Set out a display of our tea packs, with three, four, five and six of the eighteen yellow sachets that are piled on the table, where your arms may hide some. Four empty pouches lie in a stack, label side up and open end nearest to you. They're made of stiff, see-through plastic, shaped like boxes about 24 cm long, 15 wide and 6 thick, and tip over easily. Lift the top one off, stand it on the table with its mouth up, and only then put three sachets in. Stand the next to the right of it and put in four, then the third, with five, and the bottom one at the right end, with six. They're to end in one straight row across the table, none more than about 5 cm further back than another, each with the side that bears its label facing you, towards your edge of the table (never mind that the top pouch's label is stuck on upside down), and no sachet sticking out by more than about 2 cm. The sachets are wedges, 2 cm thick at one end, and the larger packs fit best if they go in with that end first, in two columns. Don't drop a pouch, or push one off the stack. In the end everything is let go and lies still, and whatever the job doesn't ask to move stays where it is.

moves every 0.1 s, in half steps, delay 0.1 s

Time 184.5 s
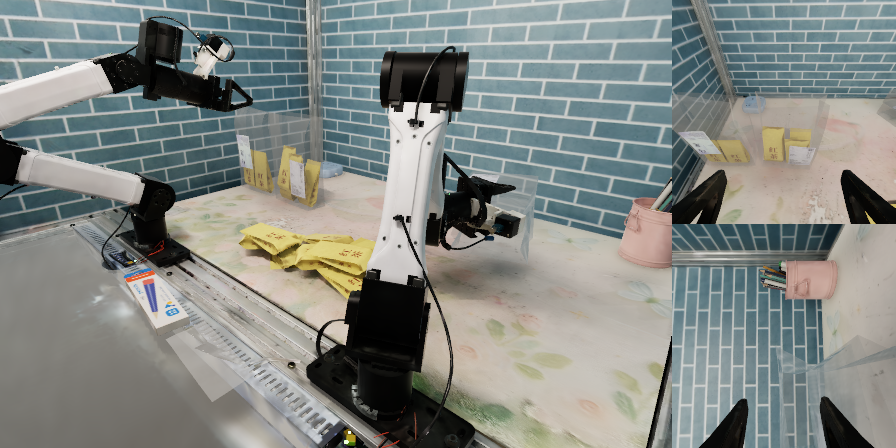C523 R585559427596500529500600500055 L447521485565526571574500433088

hold
R500500500500500500460
R500500500500500500460
R500500500500500500464
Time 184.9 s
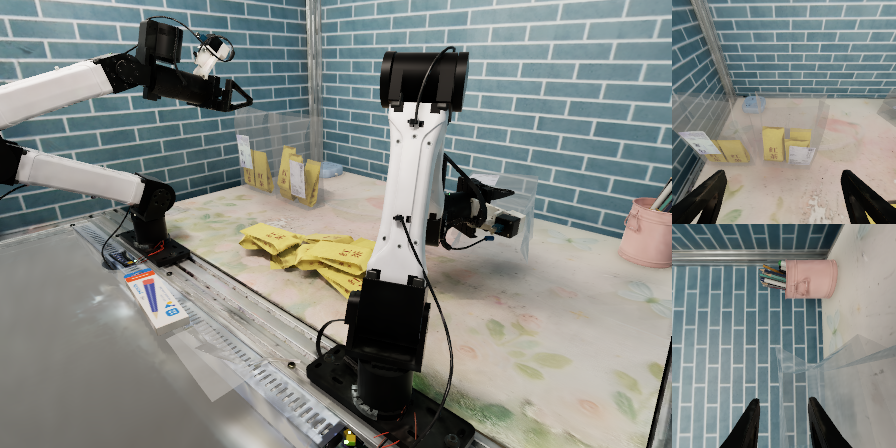C523 R585559428595500530500600500026 L447521485565526571574500433088

R500500500500500500485
hold
hold
hold
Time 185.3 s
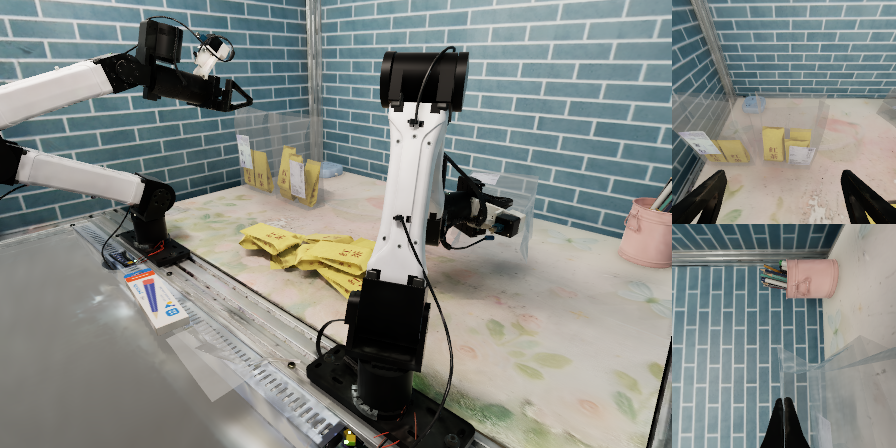C523 R585559428595499530500600501002 L447521485565526571574500433088

hold
R499480499504500499500
R499458499510500496500
R493430507506494492500
R487402515502488490500
R475392529492476486500
R468402542479470484500
R460426548468464481500
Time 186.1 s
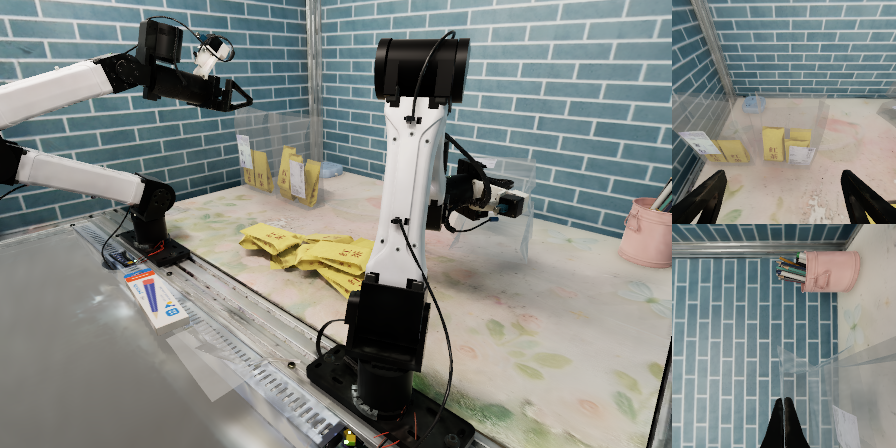C523 R584549429594496535504600500002 L447521485565526571574500433088

R453444555461462479500
R446450556461460476500
R443446556464458474500
R442442555467458471500
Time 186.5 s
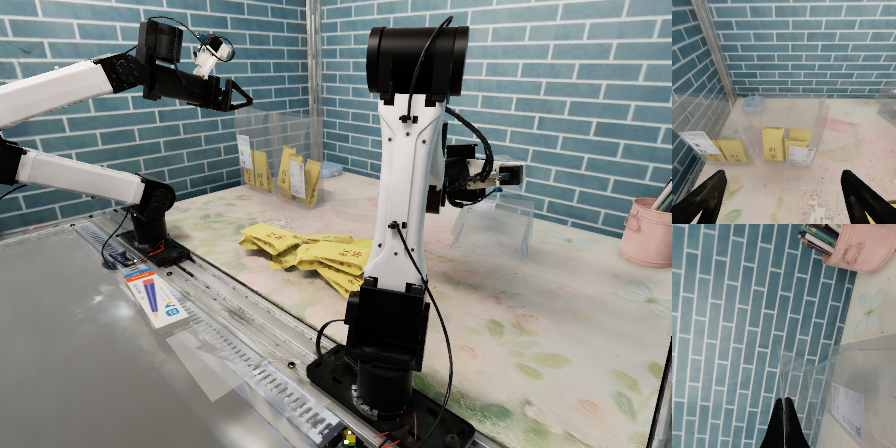C523 R578543437586498551512598483002 L447521485565526571574500433088

R440438553470458471500
R436436552471458469500
R433436552473458468500
R434436549474458467500
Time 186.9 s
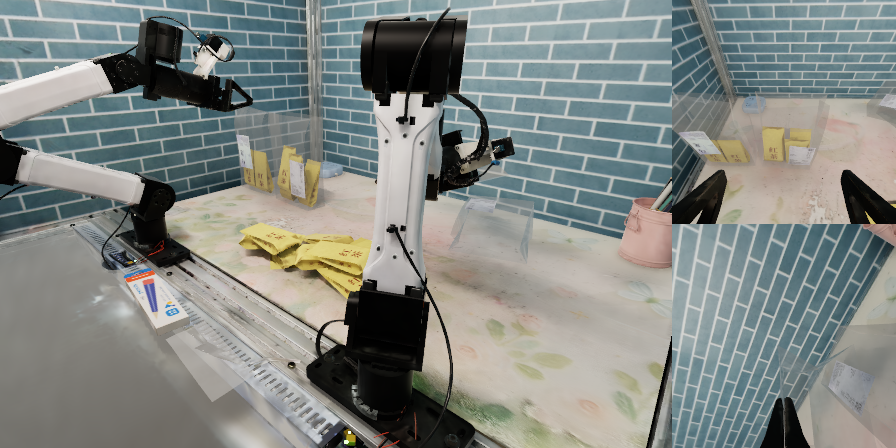C523 R570539445572501569530590468002 L447521485565526571574500433088

R434438549474456467500
R432436548476456465500
R431434546476456465500
R428434546477456464500
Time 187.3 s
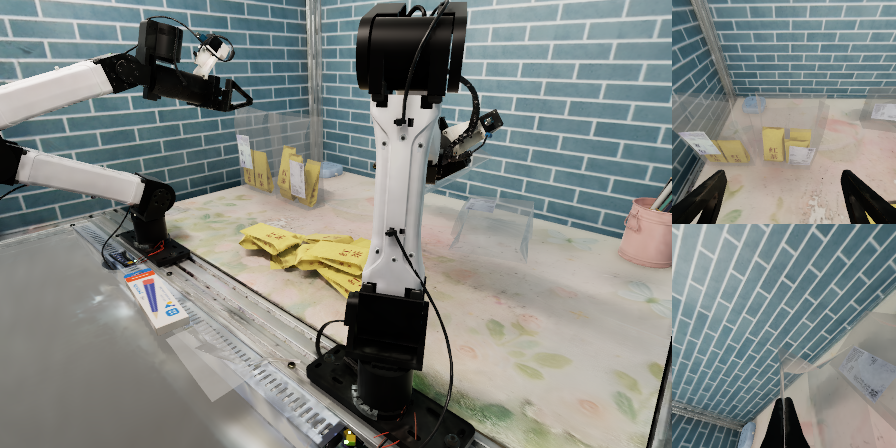C523 R563535452559504581545581463002 L447521485565526571574500433088

R427436545477456464500
R427438542478456465500
R427438539478456465500
R427438536480456464500
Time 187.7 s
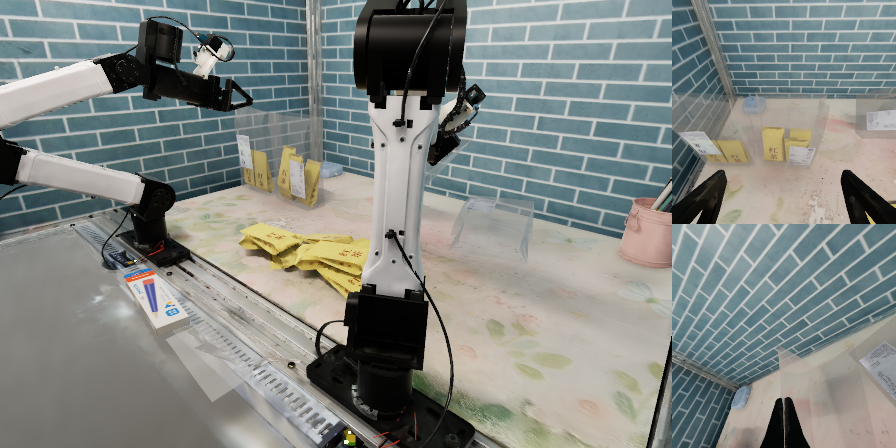C523 R553531461539511591565566463002 L447521485565526571574500433088

R427438533480456464500
R427440528481454466500
R427444525481454466500
R427450522481454466500
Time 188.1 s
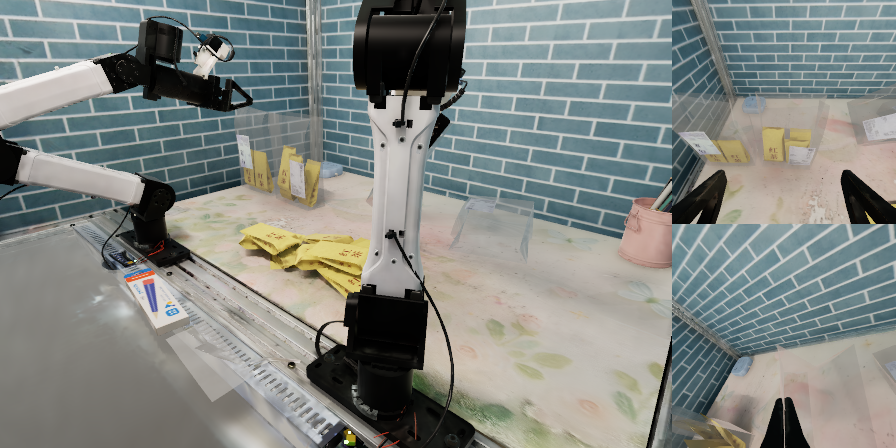C523 R544526467522519596580552471002 L447521485565526571574500433088

R424456522481454466500
R426464521480454467500
R426474521478454465500
R427486519477452467500
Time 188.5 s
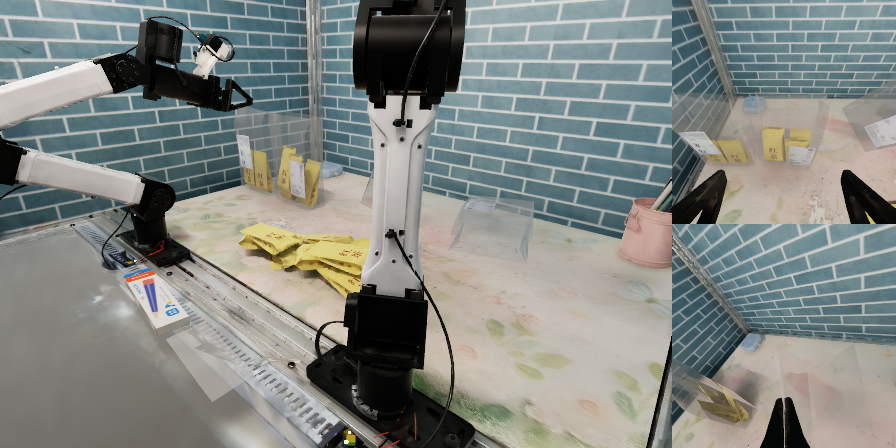C523 R535520470505527596592537485002 L447521485565526571574500433088

R427492516477452467500
R429492512478452468500
R429492509480450467500
R428494508481450468500
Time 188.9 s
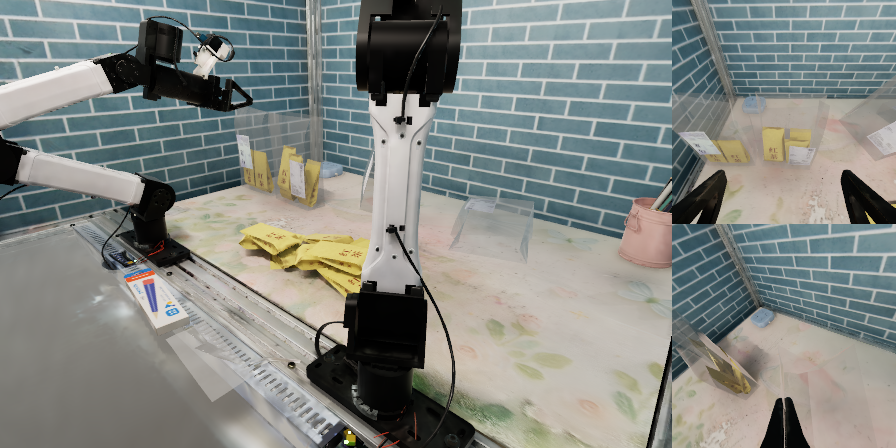C523 R527520474491538592597524500002 L447521485565526571574500433088

R428498508483448467500
R428504505484448468500
R428508505484448468500
R428514502485448470500
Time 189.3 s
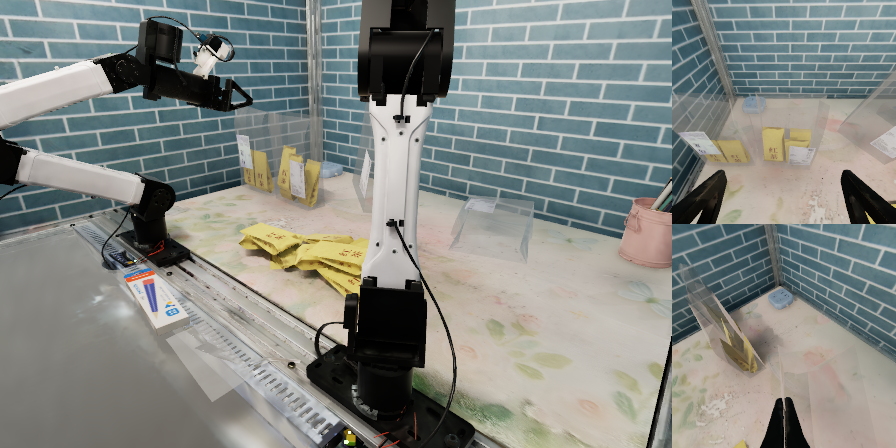C523 R518520476477549584597511520002 L447521485565526571574500433088

R429516501485446470500
R428524497487446471500
R429528495488446473500
R431536488489446474500
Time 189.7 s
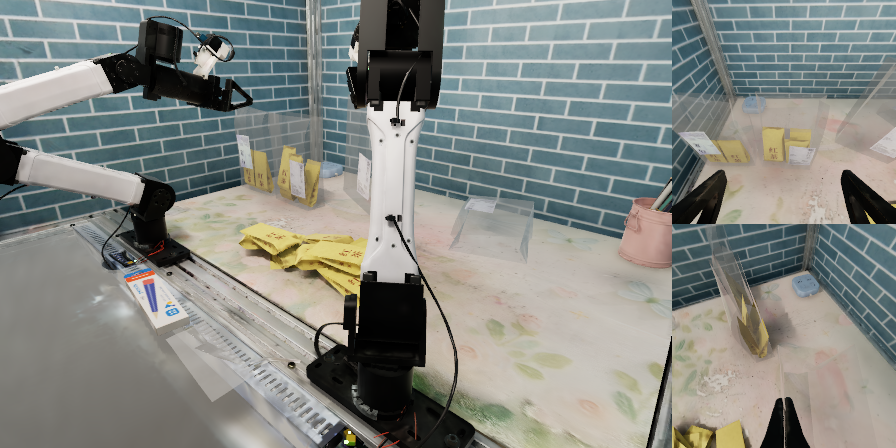C523 R509523479466560573591501543002 L447521485565526571574500433088

R432538487491448476500
R450526484493460481500
R457522486496466487500
R462518486497470489500
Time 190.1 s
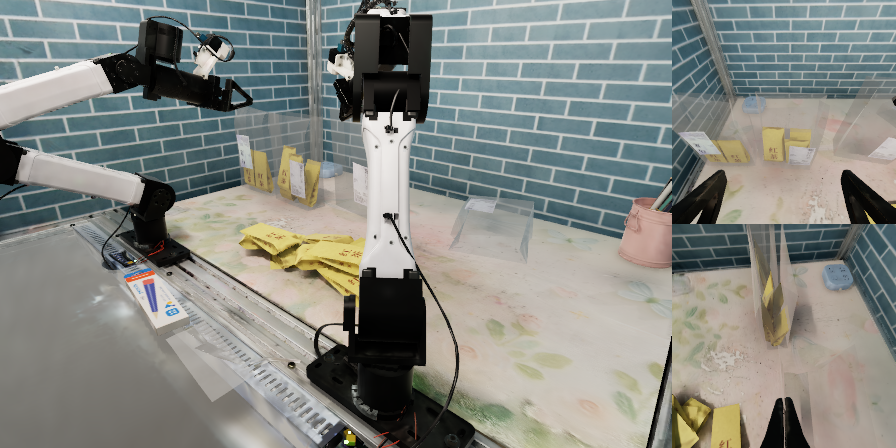C523 R502530478458569559578494562002 L447521485565526571574500433088

R466512491500474492500
R471512492502480496500
R475512494503484497500
R479512495503488500500
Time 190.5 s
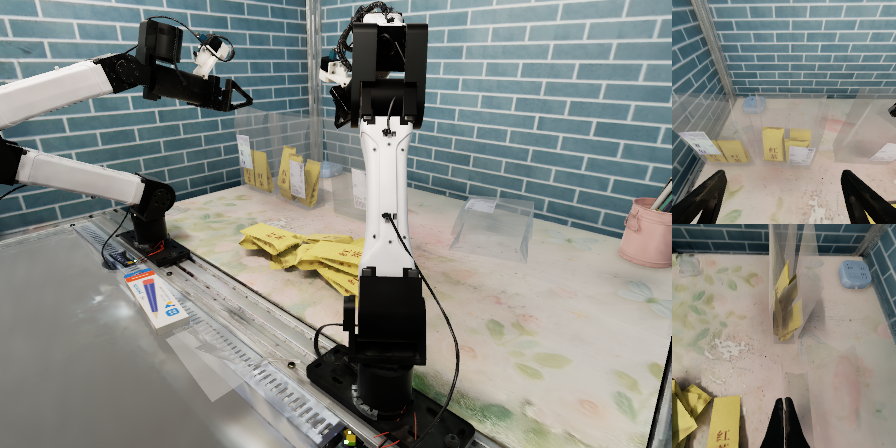C523 R500533477456572555573493568002 L447521485565526571574500433088

R479508498506490500500
R479500501508490500500
R482506498506492500500
R482508495503494500500
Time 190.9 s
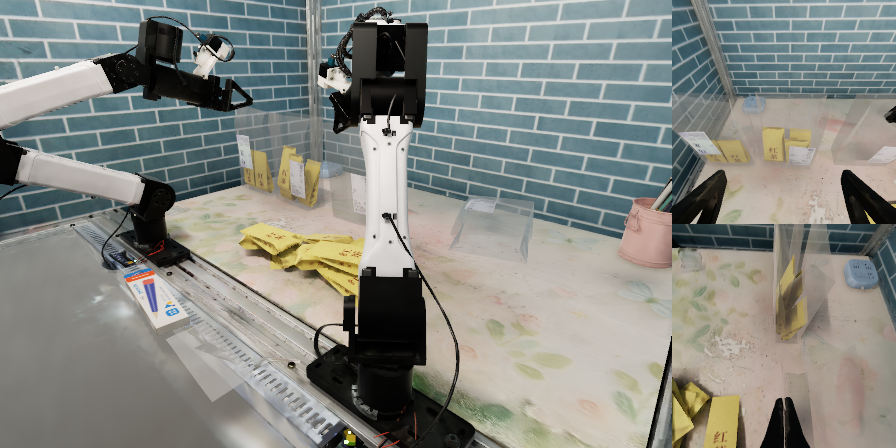C523 R499536477455571554571492570002 L447521485565526571574500433088

R483508494
R485506492
R485506492
R486506491
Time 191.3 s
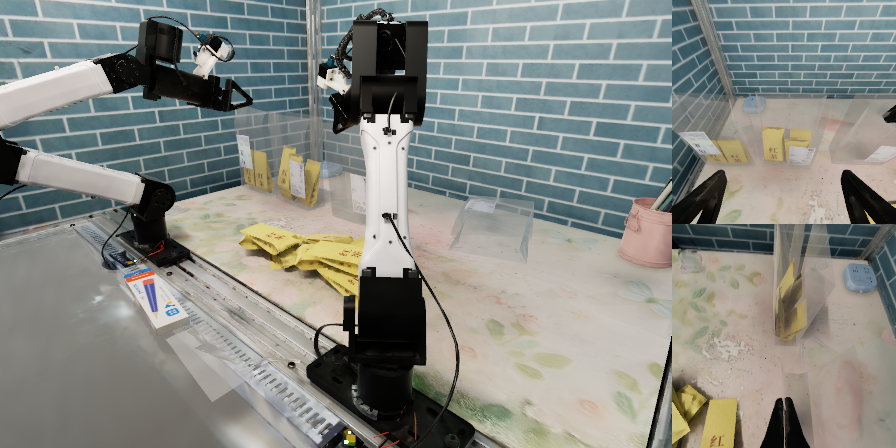C523 R499536477455570555571491570002 L447521485565526571574500433088

R486506491
R486506491
R487506493
R492506494
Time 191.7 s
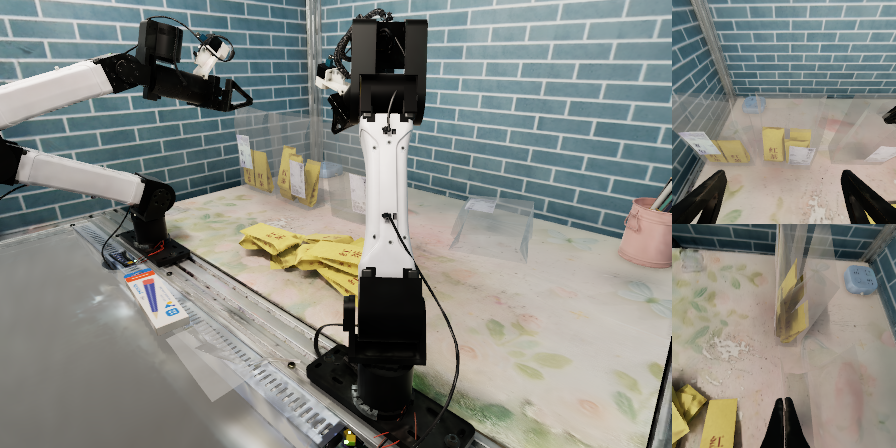C523 R498536477454570555570490571002 L447521485565526571574500433088

R497504494
R500506494
R500506494
R500504494
R500504494
R499504496
R500502497
R500502497
R500504497
R500502497
R500502497
R500502497
R500502497
R500502497
R500502497
R500502497499500501515
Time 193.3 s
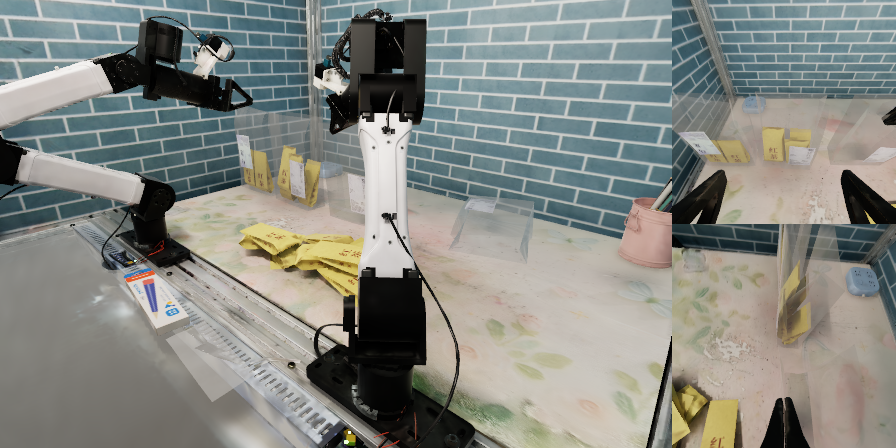C523 R497536477454570555569490572001 L447521485565526571574500433088

R500502497499500501515
R500500500500500500511
R502484517513498499500
R501478524517498498500
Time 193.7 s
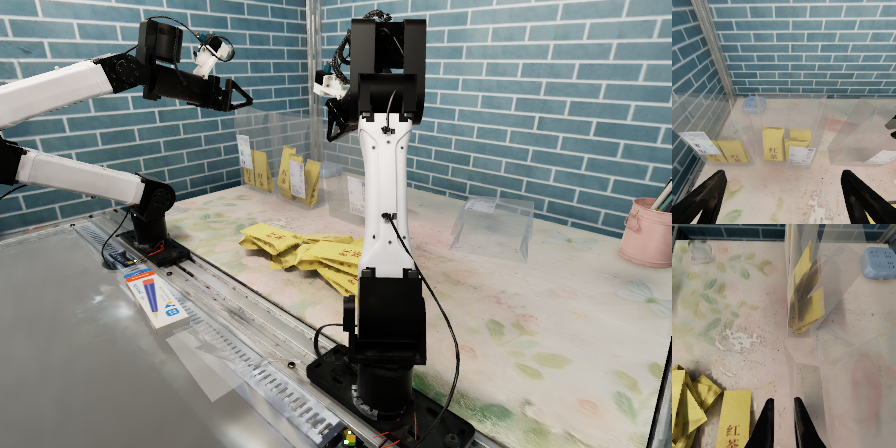C523 R497539473453574549570497571015 L447521485565526571574500433088

R501478524517498498500
R508478529517500498500
R513480531516500499500
R520482533514502498515
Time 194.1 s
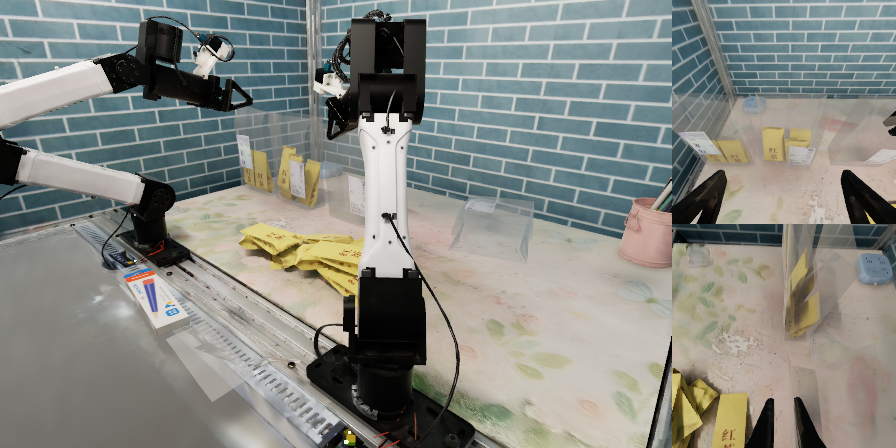C523 R497538475454572551570495571015 L447521485565526571574500433088

R527482538514504498515
R527484535513504499521
R530484532513504499513
R532478519511504497507
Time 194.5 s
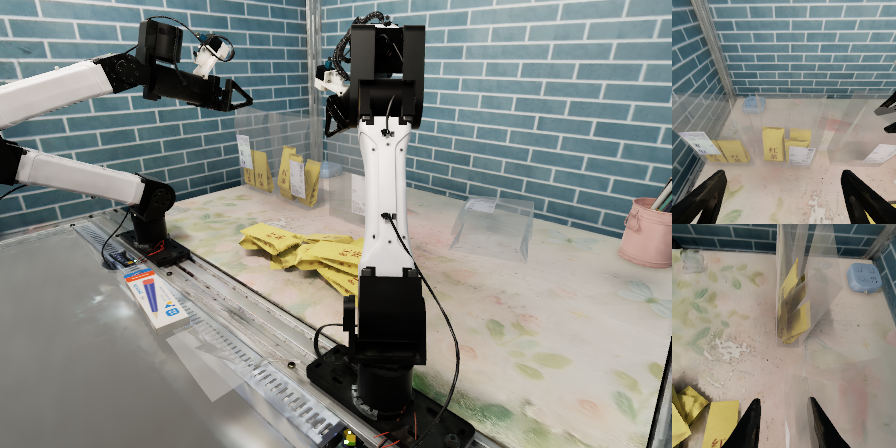C523 R498537479454570554570492571039 L447521485565526571574500433088

R529470508511504497500
R528456495513504499500
R531442487514504498500
R535426476517506498500
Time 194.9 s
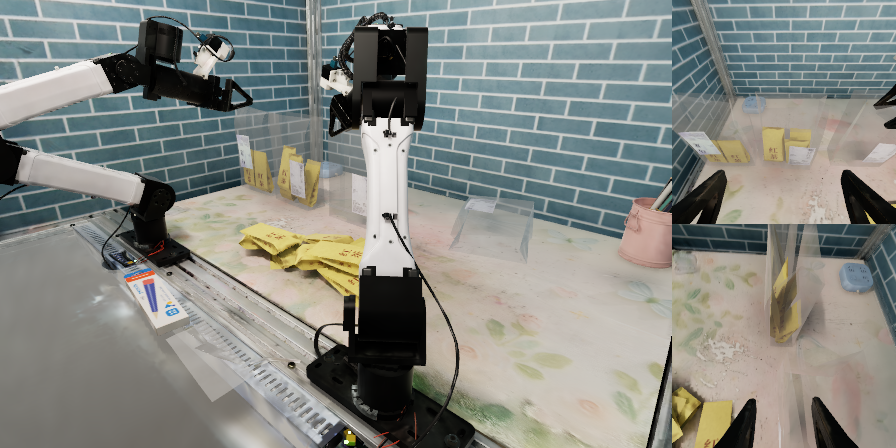C523 R501537479455570556572491569042 L447521485565526571574500433088

R536408468520506498500
R511416462514504495500
R488434461509502492500
R475440441503502486505
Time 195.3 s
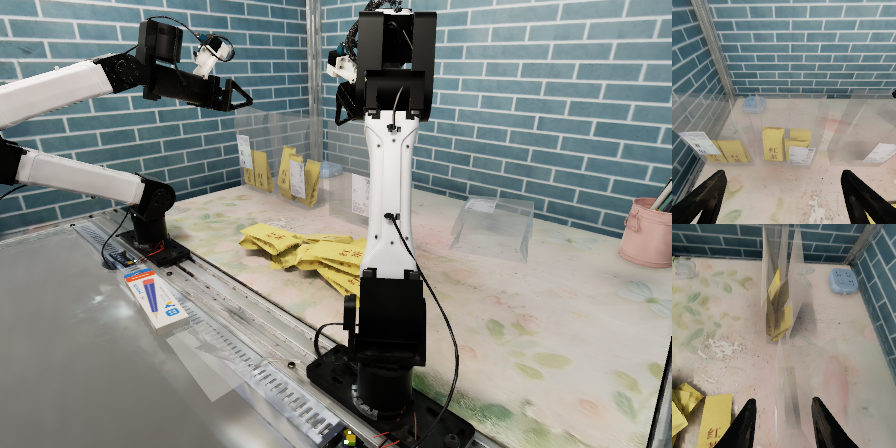C523 R504529476457567560573488567042 L447521485565526571574500433088

R470436421499504482505
R472444406492504477512
R479452399491506476510
R490476408485508476506
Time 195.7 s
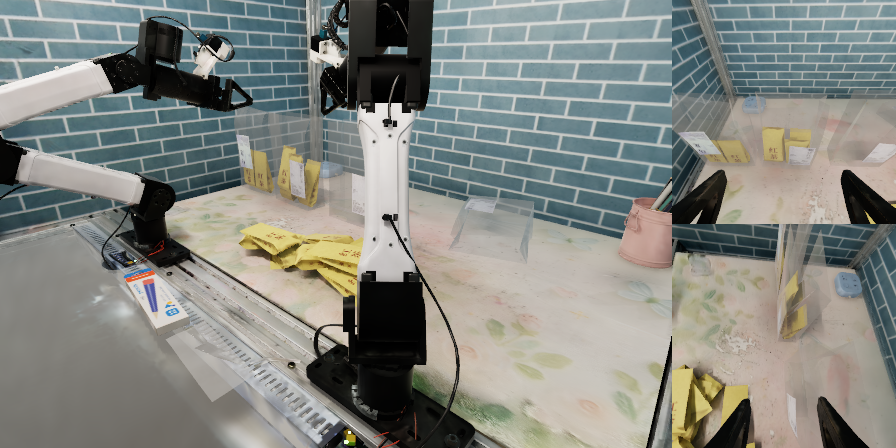C523 R497522466460571558571484569053 L447521485565526571574500433088

R494520421475510477510
R495552436468510478509
R497568445465510481505
R500570442467510482510
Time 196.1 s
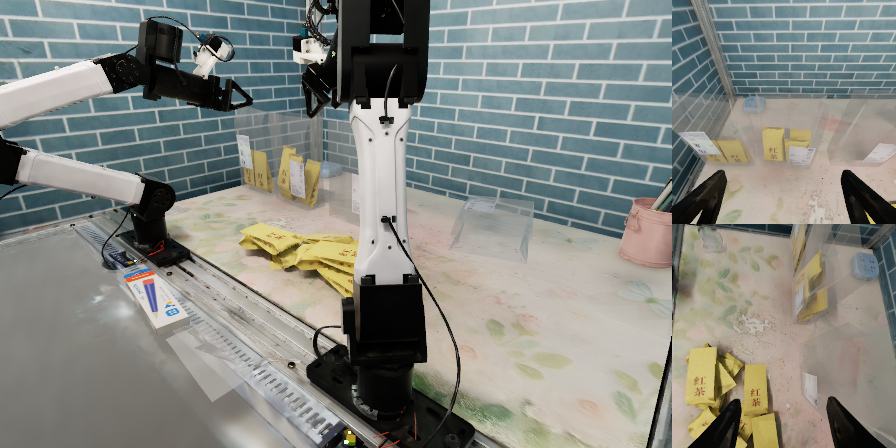C523 R492524455467580549569485570065 L447521485565526571574500433088

R503570442467510482510
R503572439465508483505
R503558434469506485509
R503556428471506486509
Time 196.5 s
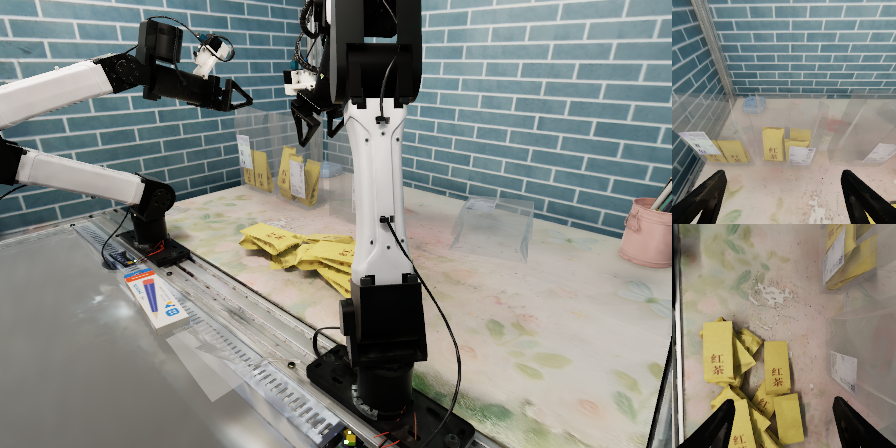C523 R489537447473590533569494572076 L447521485565526571574500433088

R504554422471504486506
R506528439481504488500
R493522455486504485510
R480530461486504483509
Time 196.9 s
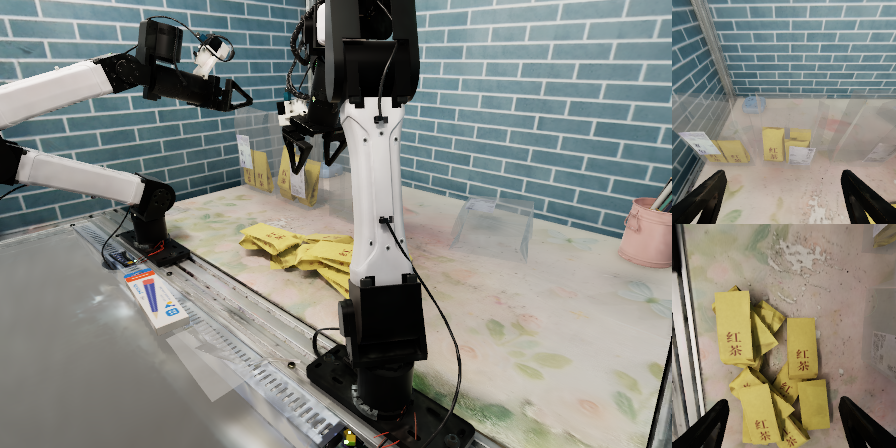C523 R488548438478596518569503572085 L447521485565526571574500433088

R467544457482504481505
R480534467485504484500
R478542482488506481500
R472552494488508478500
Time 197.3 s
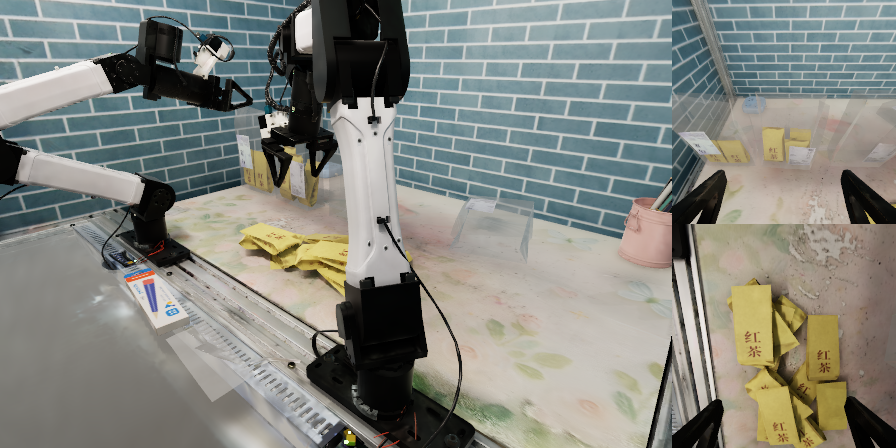C523 R480553433482598512568503573092 L447521485565526571574500433088

R459562497488506476500
R466548499491506479500
R474532508498506480500
R484520512503508483500
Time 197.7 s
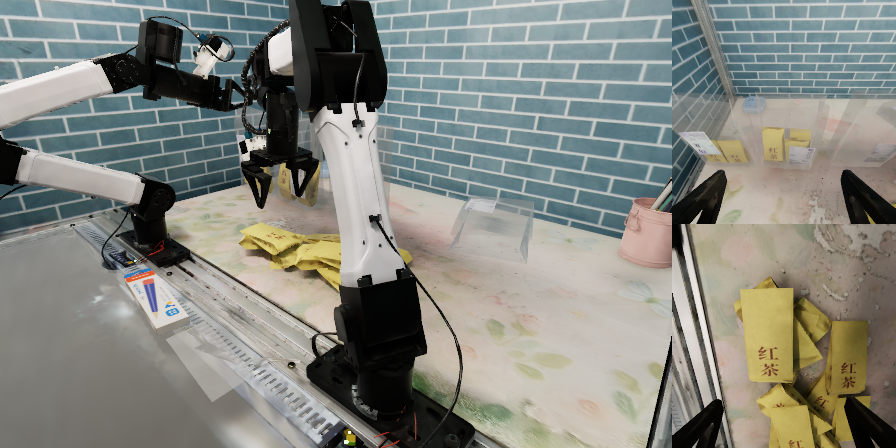C523 R471563431491599504568504573092 L447521485565526571574500433088

R485518514505508485500
R486520511503506486500
R491516511503504489500
R497512511503504489500
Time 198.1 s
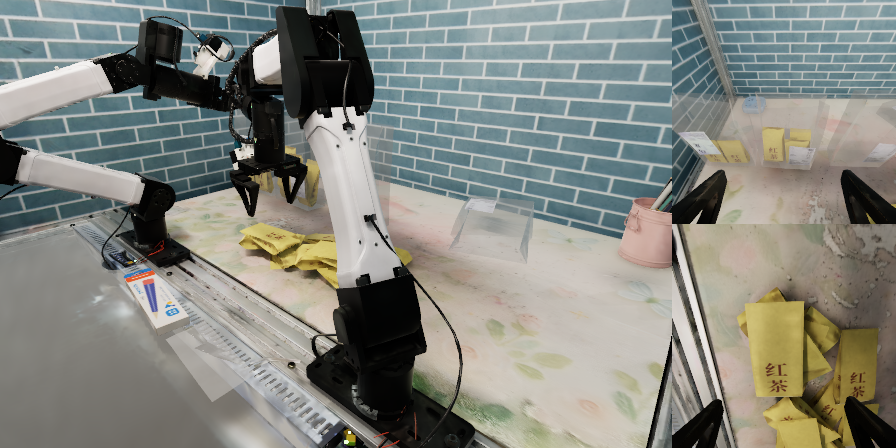C523 R467567431495600504569501572092 L447521485565526571574500433088

R501510513505504490500
R500510511505504490500
R500512508505502490500
R500514508503502492500
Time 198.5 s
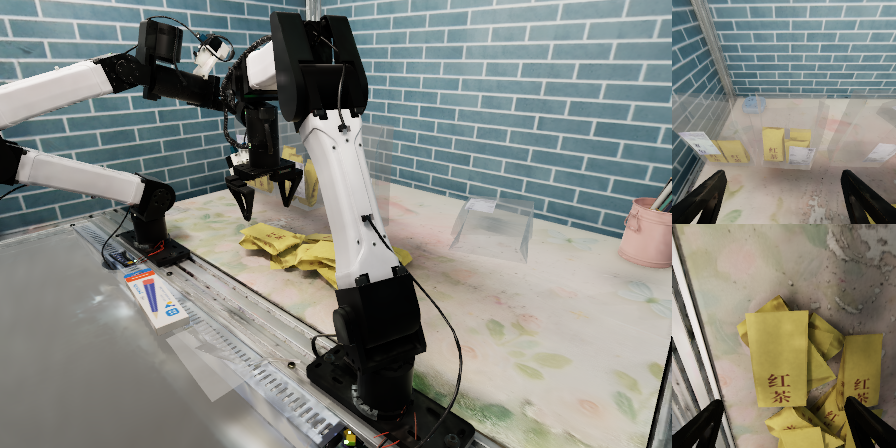C523 R466569432497600504570499572092 L447521485565526571574500433088

R503514509503502492500
R507512507503502492500
R508508506503502492500
R511504503502502493500
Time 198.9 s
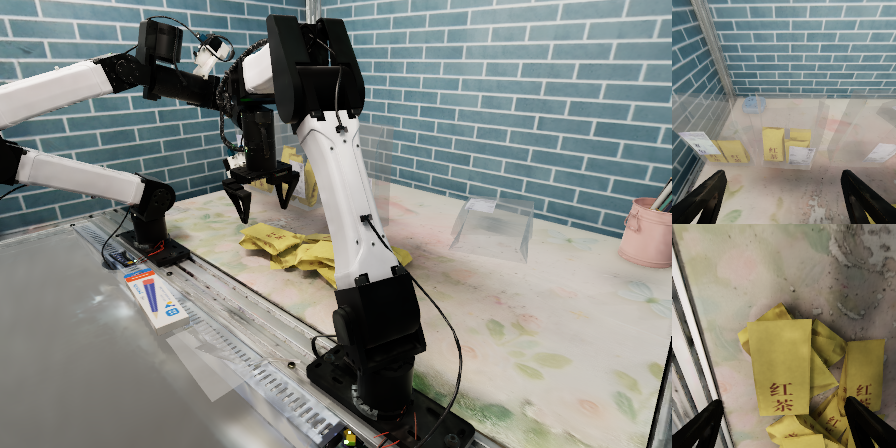C523 R464570433497600505570498572092 L447521485565526571574500433088

R513506502500502492500
R513506502500502492500
R513506502500502492500
R511504500499502493500
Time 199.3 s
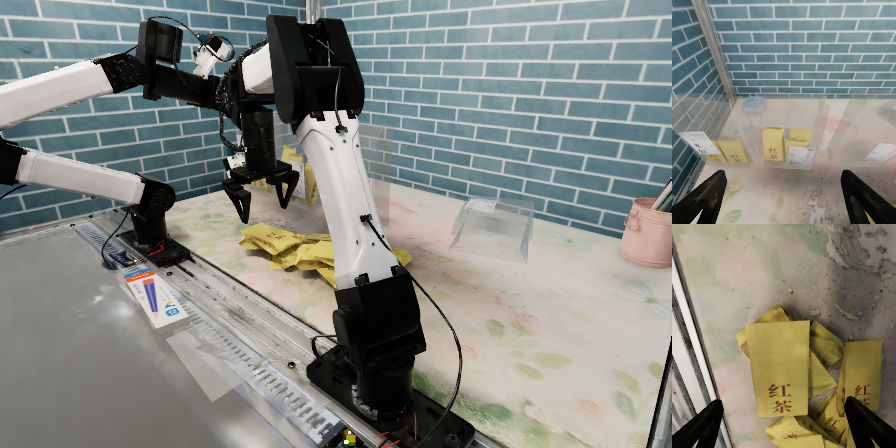C523 R464570433498600506570497571092 L447521485565526571574500433088

R507504499
R506500497
R503498497
R501496499
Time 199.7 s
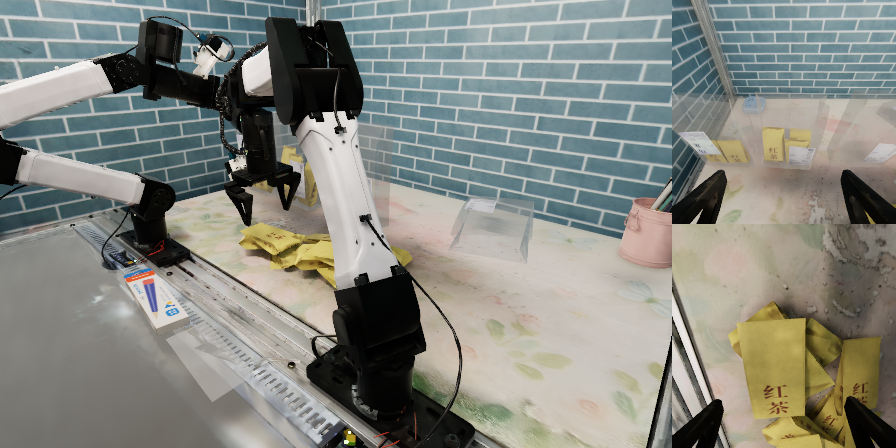C523 R466571433501600506570495571092 L447521485565526571574500433088

R500496500
R499496501
R499496501
hold
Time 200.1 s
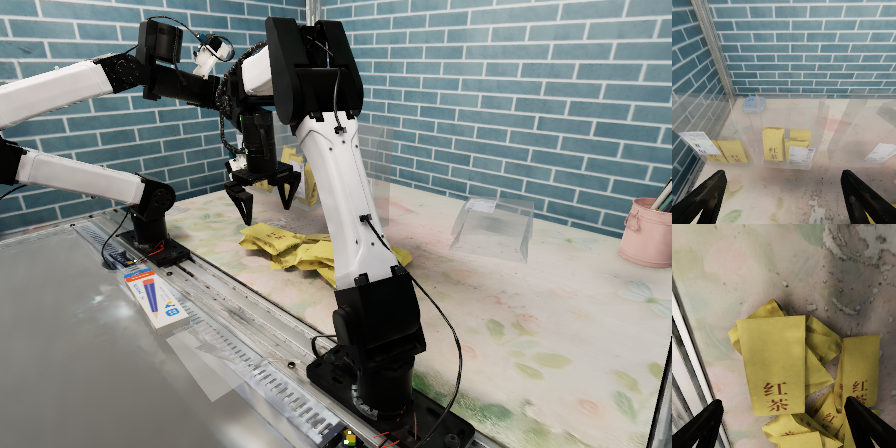C523 R466571433501600506570495571092 L447521485565526571574500433088

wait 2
R499516499497498500500
R499528496493498498500
R497538494492496497500
R497532494493496498500
R497526494494496500500
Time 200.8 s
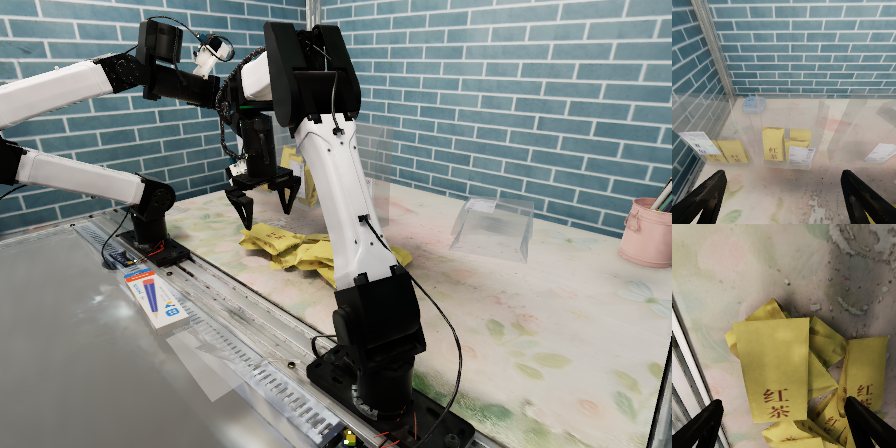C523 R466575433503600502570496571092 L447521485565526571574500433088

R497522494
R497526494496496498500
R497530494493496498500
R497530494493494498500
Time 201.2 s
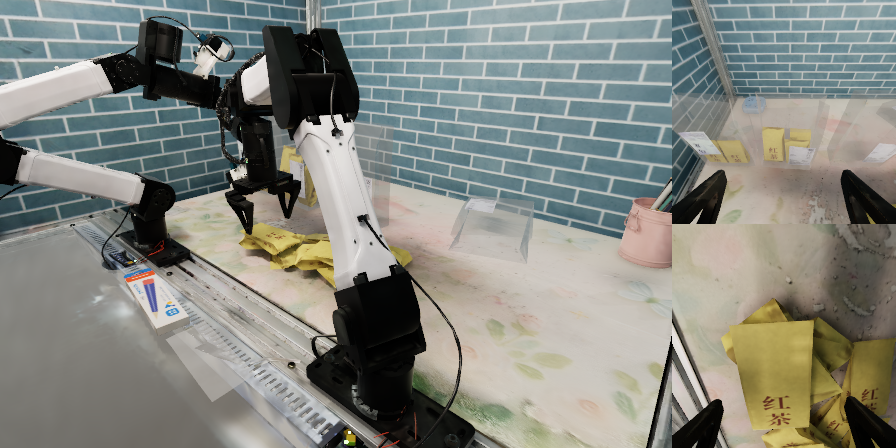C523 R466577432504600501570497571092 L447521485565526571574500433088

R497528494493494498500
R496520496497494500500
R496514496
R496510496
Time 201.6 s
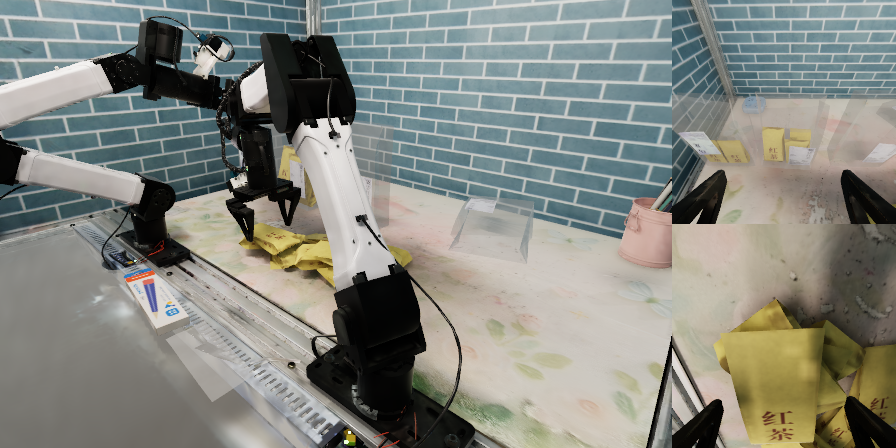C523 R466579432505600499570498572092 L447521485565526571574500433088

R496510496
R497510494
R497510494
R497510494
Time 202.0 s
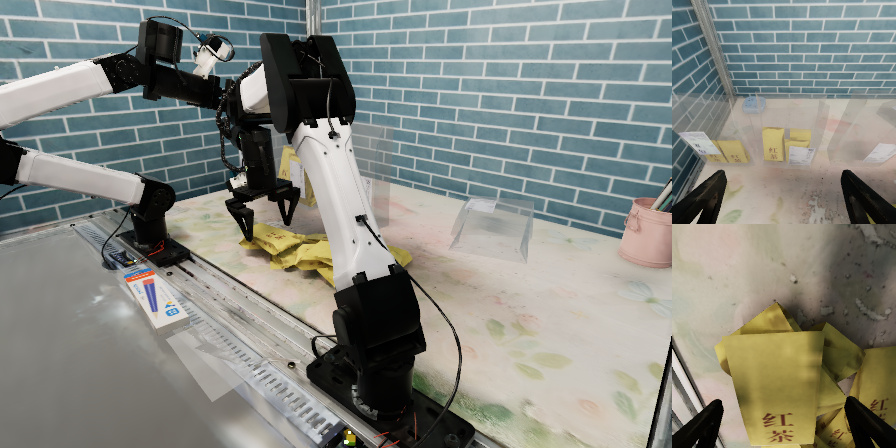C523 R466580432505600499569497572092 L447521485565526571574500433088

R499508496
R497502497
R499500499
hold
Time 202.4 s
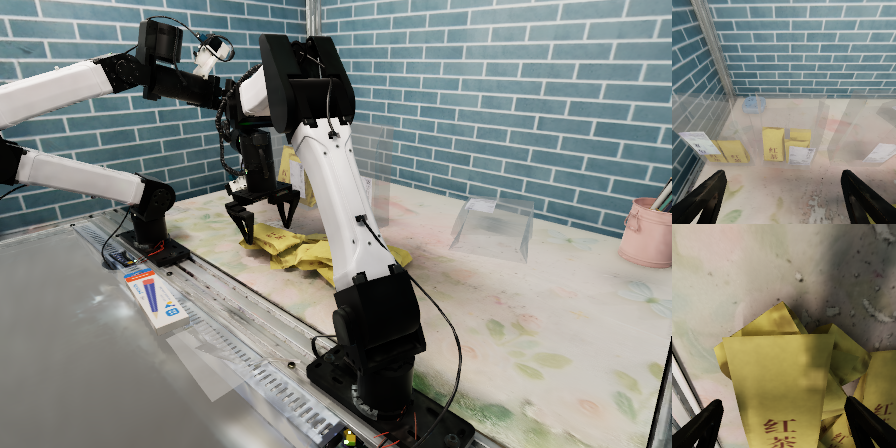C523 R466581432505600499568498573092 L447521485565526571574500433088

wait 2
R499496499
R500494500
R500492500
R500492500500500500460
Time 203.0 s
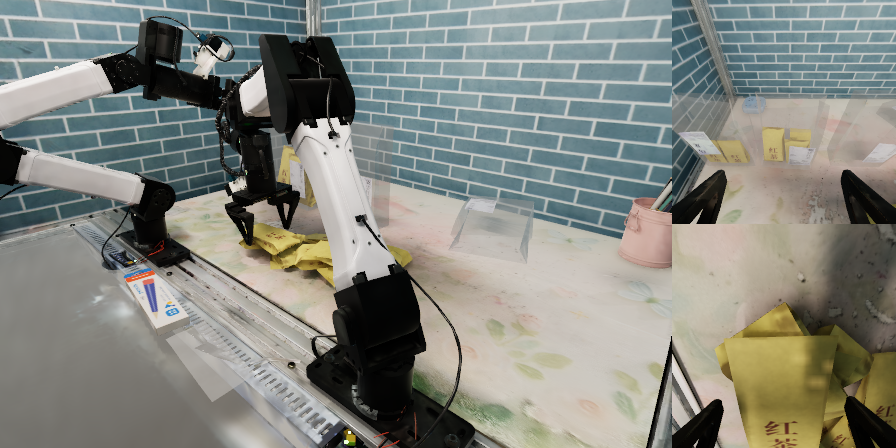C523 R466581431505600498568498573092 L447521485565526571574500433088

R500492500500500500460
R500492500500500500465
R500492500500502500485
R500492500500502500489
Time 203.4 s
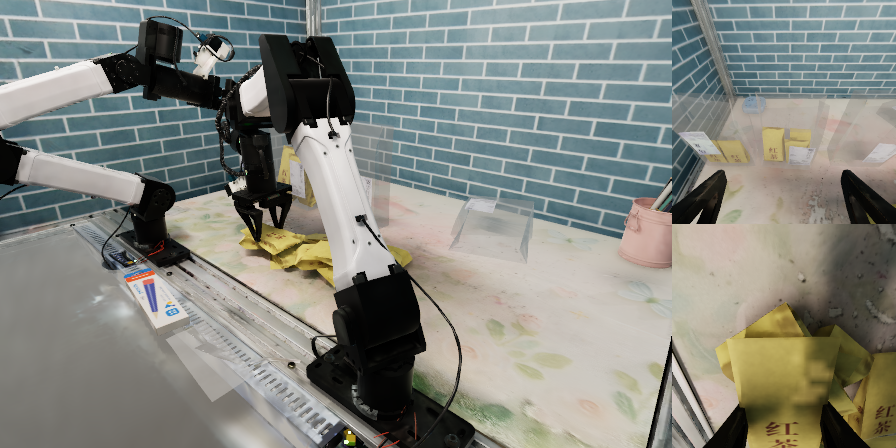C523 R466581431505600498568498573050 L447521485565526571574500433088

R500492500500500500491
R500492500500500500491
R500494503500500500491
R500472503506500503490
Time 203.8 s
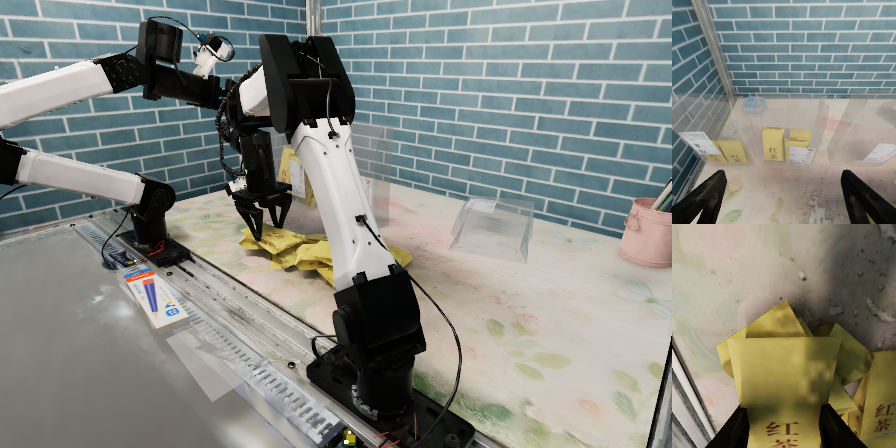C523 R466581431505600498568498573049 L447521485565526571574500433088

R499452501511500506490
R511426503522506509490
R520400506534510512490
R535398511545516513490
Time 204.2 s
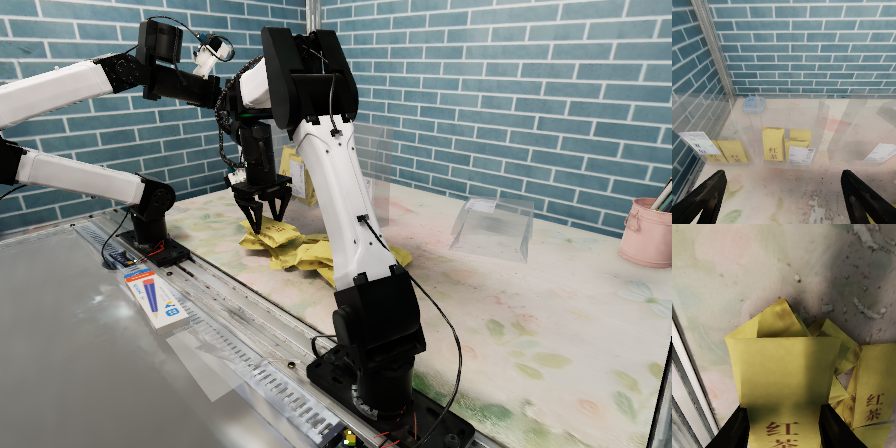C523 R466575431502600502568497573049 L447521485565526571574500433088

R545408524551522510490
R553430533552528509490
R560440546554534507490
R558442553558536506490
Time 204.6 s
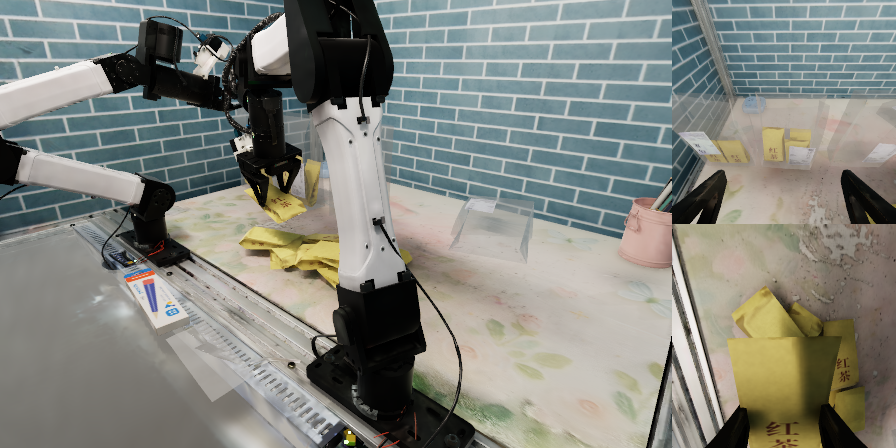C523 R472560430497597524575486565049 L447521485565526571574500433088

R555438558559536505490
R551432565562536505490
R552428572562538505490
R552424578562540505490
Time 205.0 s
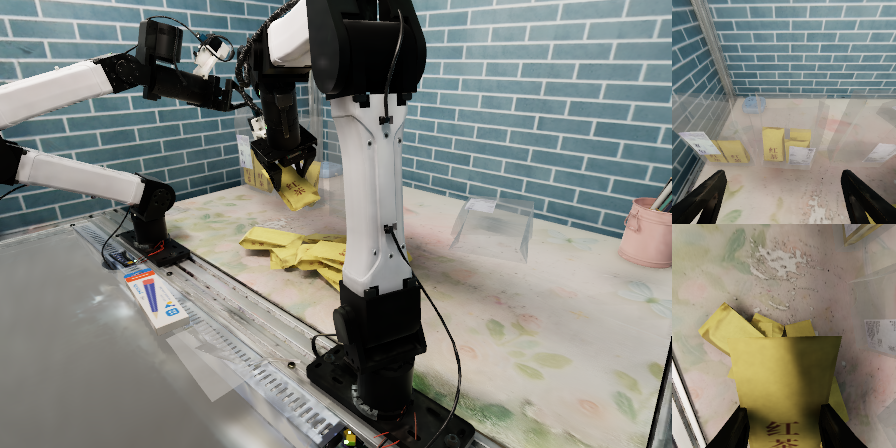C523 R479552435500588547583474549049 L447521485565526571574500433088

R551420581562540505490
R549414583563540506490
R547410585565540505490
R547404585566540506490
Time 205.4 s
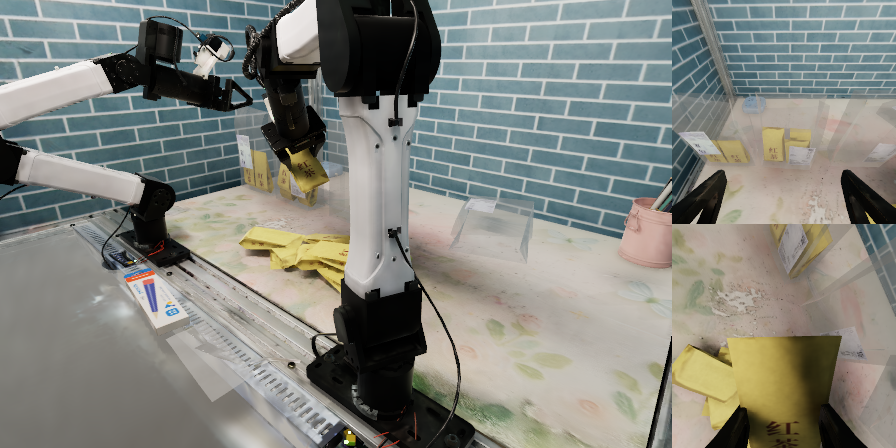C523 R483543445507575566589466530049 L447521485565526571574500433088

R547398585568540508490
R549394581568540510490
R550392576569538512490
R550390571569538512490
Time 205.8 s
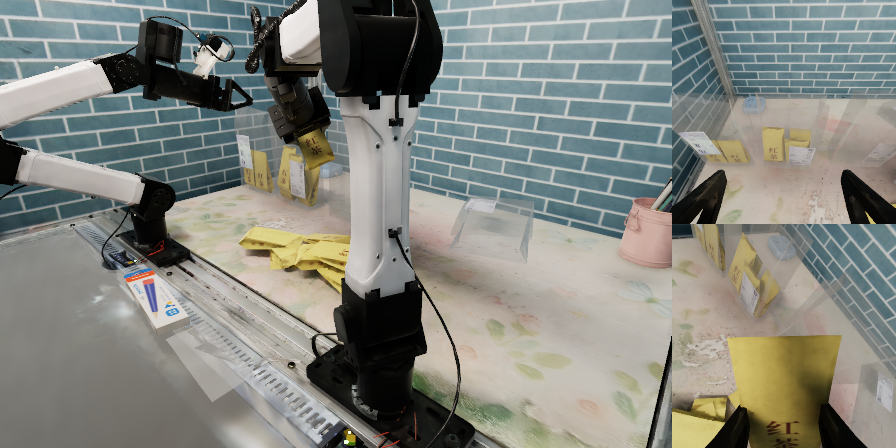C523 R487533454514559579592463511049 L447521485565526571574500433088

R551390565570536513490
R553394560569536515490
R555400555569536515490
R558406553566538515490
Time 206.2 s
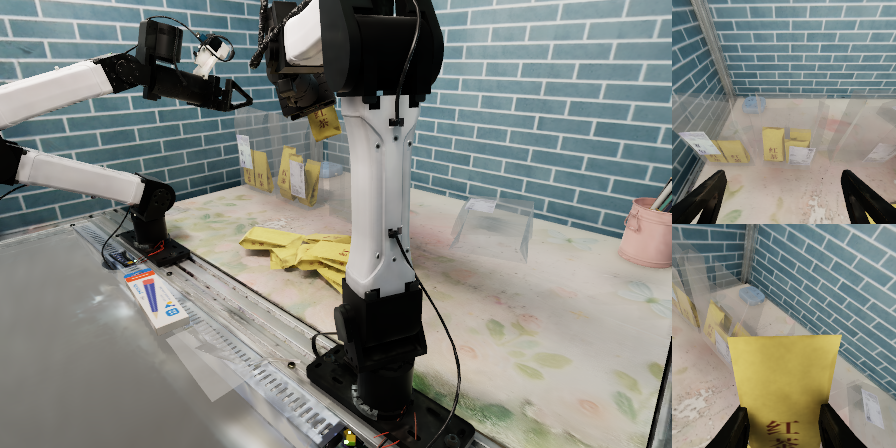C523 R492519463522536590594468489049 L447521485565526571574500433088

R561416550562540516490
R562426548559544519490
R565426546559546521490
R565428546559550524490
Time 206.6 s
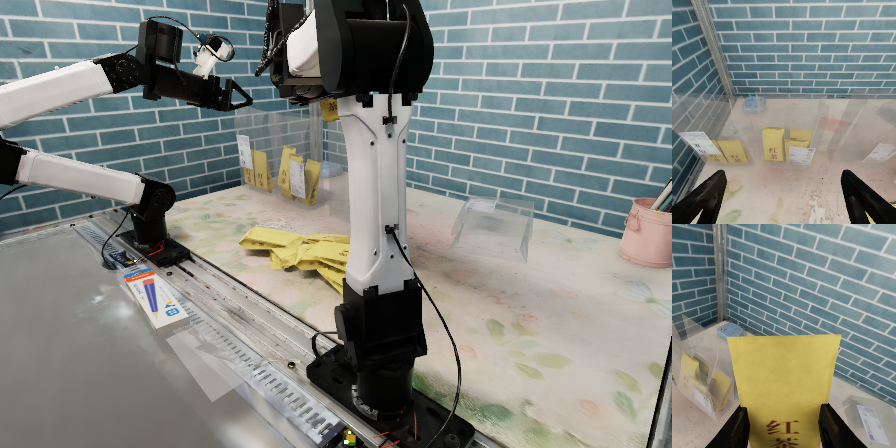C523 R498512471535517592592477469049 L447521485565526571574500433088

R565434543559552527490
R565456543553554530490
R565480540549556531490
R556518530535548525490
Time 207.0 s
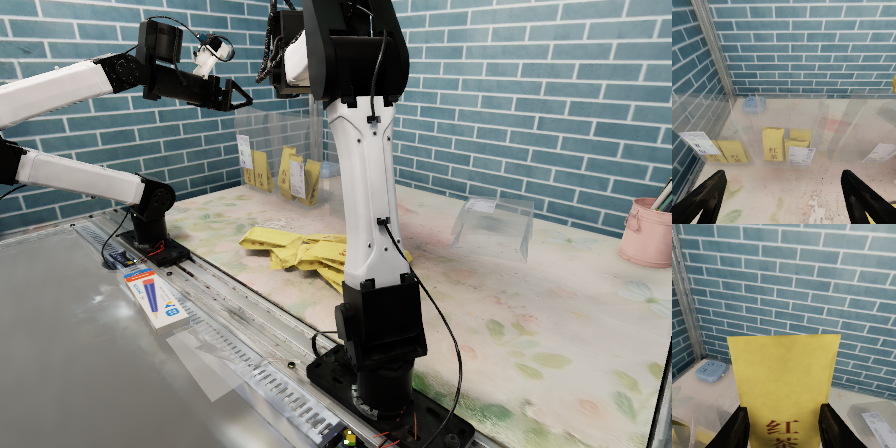C523 R504506480552503585585493448049 L447521485565526571574500433088

R545546518522540518490
R535556508514530512490
R520548506511522509490
R508534506510514507490
